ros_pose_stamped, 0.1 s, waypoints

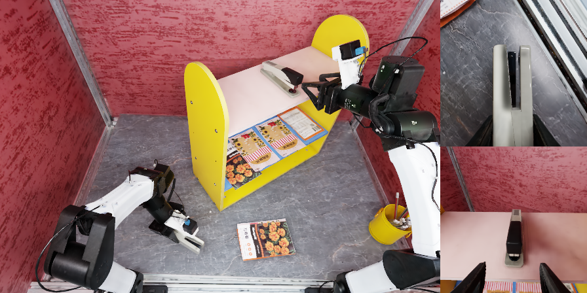R 401 -177 485, 81 54 -23, 56 -83 -1, 55. L 169 179 76, -27 -42 -87, -87 50 3, 36. Camera -133 64 871, 64 -1 -77, 1 -100 2
right_pose: {position: {x: 0.4010, y: -0.1769, z: 0.4851}, orientation: {x: -0.752, y: -0.227, z: -0.592, w: 0.183}}
right_gripper: {position: 0.0554}
left_pose: {position: {x: 0.1689, y: 0.1786, z: 0.0759}, orientation: {x: 0.486, y: -0.834, z: 0.117, w: 0.231}}
left_gripper: {position: 0.0358}

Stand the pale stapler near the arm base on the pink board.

right_pose: {position: {x: 0.4009, y: -0.1766, z: 0.4851}, orientation: {x: -0.751, y: -0.225, z: -0.593, w: 0.184}}
right_gripper: {position: 0.0563}
left_pose: {position: {x: 0.1724, y: 0.1600, z: 0.0937}, orientation: {x: 0.489, y: -0.830, z: 0.164, w: 0.213}}
left_gripper: {position: 0.0000}
